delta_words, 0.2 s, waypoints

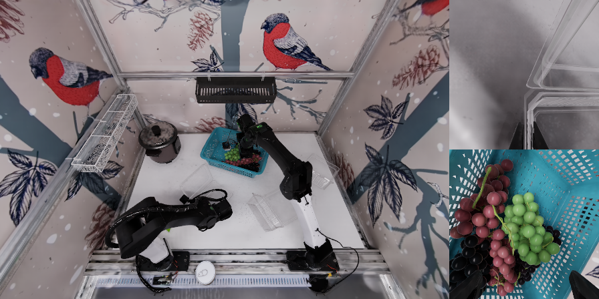R 84 734 616, -20 90 38, -13 -41 90, 84. L -132 840 328, -37 77 52, 63 -21 75, 5. Camera 880, 0 77 64, 100 0 0

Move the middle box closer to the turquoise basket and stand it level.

R left 4 down 10 away 6 tipaway 1 tipright 1 open 1 L open 13
